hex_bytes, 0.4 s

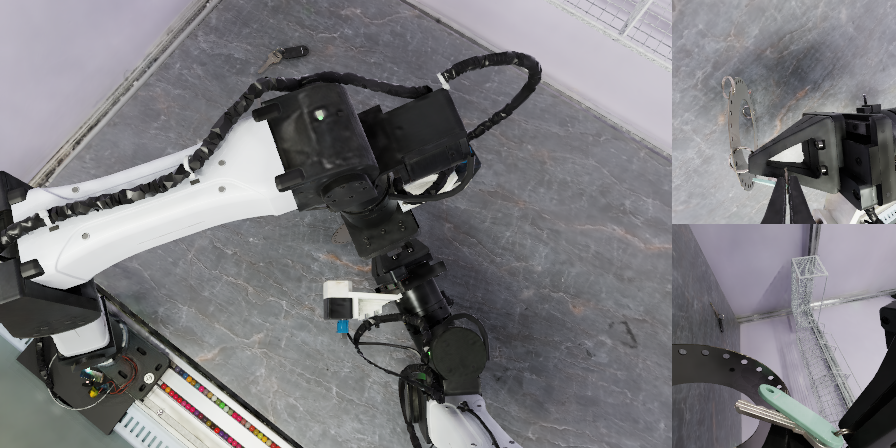R 57 612 176, -43 -15 89, 20 -98 -6, 2. L 58 568 159, 27 96 -1, 36 -11 -93, 1. Camera 769, 0 96 27, 100 0 0

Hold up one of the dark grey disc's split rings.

81B7F680C800800800FFF7FB8167FF7EF81081CFFF
